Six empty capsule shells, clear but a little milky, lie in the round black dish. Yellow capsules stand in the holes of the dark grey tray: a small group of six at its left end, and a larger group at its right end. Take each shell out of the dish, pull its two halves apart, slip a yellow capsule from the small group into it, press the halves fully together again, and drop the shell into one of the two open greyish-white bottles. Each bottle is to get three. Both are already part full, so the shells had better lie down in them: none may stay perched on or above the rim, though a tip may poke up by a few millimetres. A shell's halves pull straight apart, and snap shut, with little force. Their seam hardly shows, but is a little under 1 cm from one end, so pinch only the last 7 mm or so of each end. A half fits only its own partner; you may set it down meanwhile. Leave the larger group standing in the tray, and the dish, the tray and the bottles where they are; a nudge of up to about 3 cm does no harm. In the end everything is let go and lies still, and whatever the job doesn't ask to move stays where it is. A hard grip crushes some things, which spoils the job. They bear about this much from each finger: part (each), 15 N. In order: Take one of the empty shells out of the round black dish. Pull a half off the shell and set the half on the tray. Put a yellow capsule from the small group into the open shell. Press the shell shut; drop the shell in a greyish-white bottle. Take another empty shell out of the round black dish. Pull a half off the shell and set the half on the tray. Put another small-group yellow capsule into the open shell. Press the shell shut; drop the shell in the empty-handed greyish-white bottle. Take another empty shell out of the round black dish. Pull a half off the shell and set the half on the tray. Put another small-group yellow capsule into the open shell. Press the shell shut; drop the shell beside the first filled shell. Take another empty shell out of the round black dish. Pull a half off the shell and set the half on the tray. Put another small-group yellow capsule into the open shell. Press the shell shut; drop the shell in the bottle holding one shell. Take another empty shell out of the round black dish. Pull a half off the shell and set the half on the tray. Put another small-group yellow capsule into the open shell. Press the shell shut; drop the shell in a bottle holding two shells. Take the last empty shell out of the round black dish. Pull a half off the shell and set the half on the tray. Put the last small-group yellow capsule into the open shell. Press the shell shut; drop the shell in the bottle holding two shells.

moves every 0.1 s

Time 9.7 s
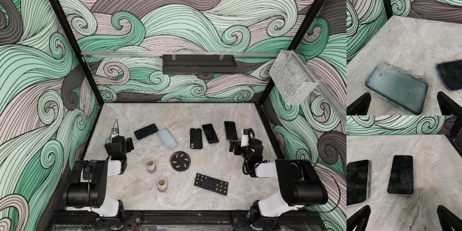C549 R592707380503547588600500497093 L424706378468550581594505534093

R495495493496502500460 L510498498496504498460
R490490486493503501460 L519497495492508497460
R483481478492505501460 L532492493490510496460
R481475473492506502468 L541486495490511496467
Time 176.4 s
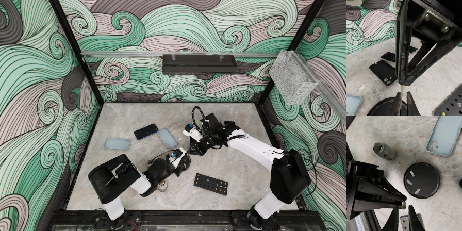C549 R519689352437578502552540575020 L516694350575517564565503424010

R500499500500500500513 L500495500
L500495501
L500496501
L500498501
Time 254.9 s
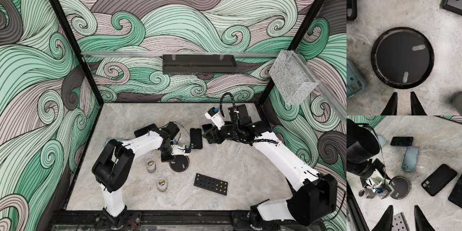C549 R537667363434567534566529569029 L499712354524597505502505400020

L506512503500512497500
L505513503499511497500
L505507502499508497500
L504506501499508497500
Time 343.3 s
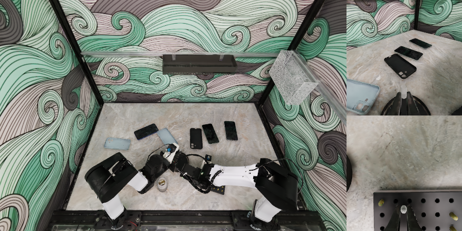C549 R537721332513590542594501467010 L508697358566521572573501432010

hold
hold
hold
R500500499499499500506
R500500499499499500506
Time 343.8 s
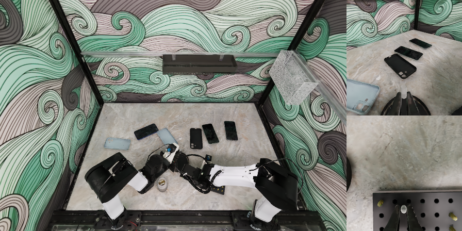C549 R537721332514590542594501466013 L508697358566521572573501432010

hold
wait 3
R498495500500500501500
R497491501501500503500
R495487502502500505500
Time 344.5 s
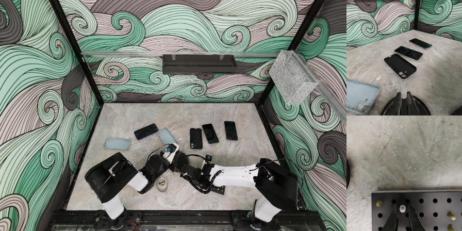C549 R537721332514590541594500467015 L508697358566521572573501432010

R492483503503500506500
R489482506502500505500
R486483509
R481486513500500502500
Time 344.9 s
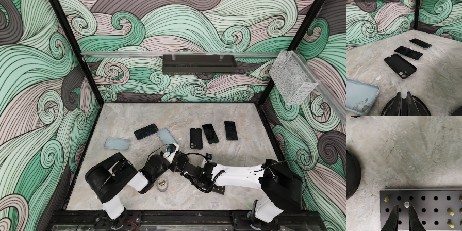C549 R535716333511589543594505467015 L508697358566521572573501432010

R477490515
R484497511
R491505507
R494508505499500499500
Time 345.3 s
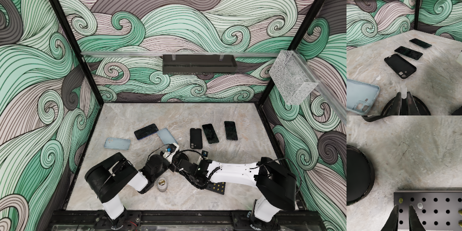C549 R531716335511590543594504467015 L508697358566521572573501432010

R493507506
R492507506
R491505506500500501500
R491503506
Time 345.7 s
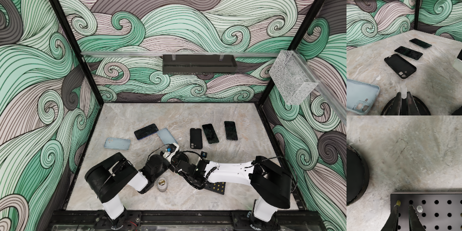C549 R532719335514590542595501468015 L508697358566521572573501432010

R492505506499500501500
R492505506
R492504506500501502500
R492504506
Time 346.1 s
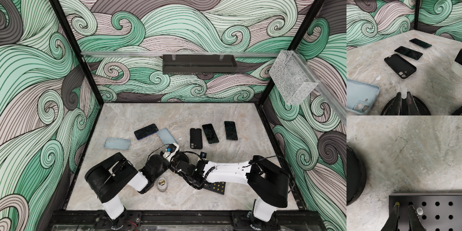C549 R532720335515590541595499468015 L508697358566521572573501432010

R492504506
R492504505
R493504505
R492504506
R493504506
R492504506
R494503504
R495503502
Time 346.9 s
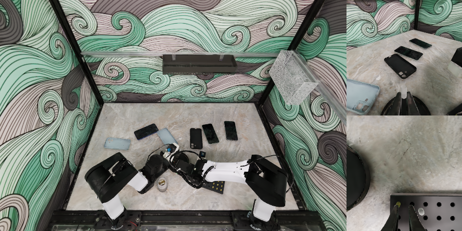C549 R530720337514589542595501467015 L508697358566521572573501432010

R497503500
R498503499
R500502498
R502498498
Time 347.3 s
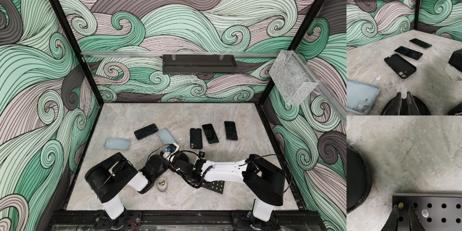C549 R529722337513590542594502467015 L508697358566521572573501432010

R502498498
R502498498
R502498498
R502498498
R502498498
R502498498
R502499498
R501496499 L495500503500499500500
R500492499 L491500507500498500500
R500492502 L487500509500496500500
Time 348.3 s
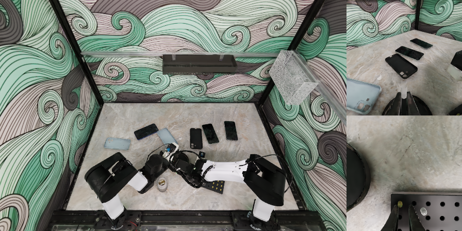C549 R530722336513591540594501467015 L507697359565521573574501433010

R499491506 L485500511500496500500
R497491507 L489500507
R496491509 L490500505500498500500
R495492509503499500500 L492500504
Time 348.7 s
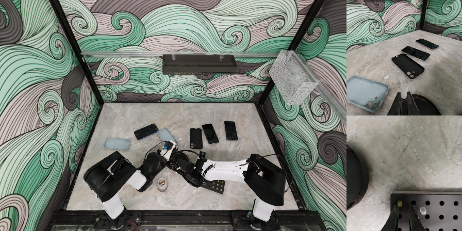C549 R530721336514591539594500466015 L503697362562521575577501436010

R495493510504499501500 L491500504500498500500
R495494510504499501500 L492500504
R496496509504499500500 L492500504500497500500
R495497508503499500500 L492500504500497500500
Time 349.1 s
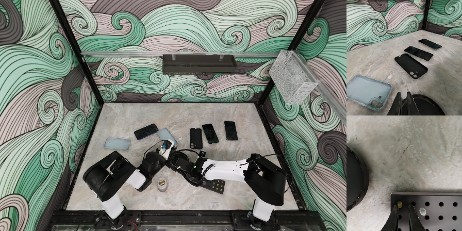C549 R530721337514591538594500467015 L502697363561521576578501438010

R496498508503499500500 L493500503
R496499508503499500500 L494500502
R496499508503499500500 L495500501
R496499507503499500500 L496500501
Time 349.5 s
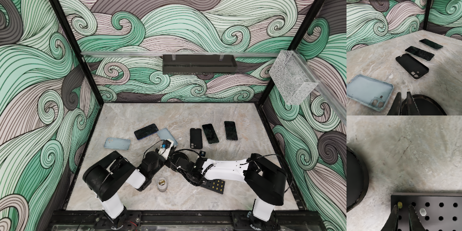C549 R531721337514591538594500467015 L501697363560522577579501438010

R496499507504499499500 L496500501
R496499507504499499500 L497499500
R496499507504499499500 L499500500
R496499507503500499500
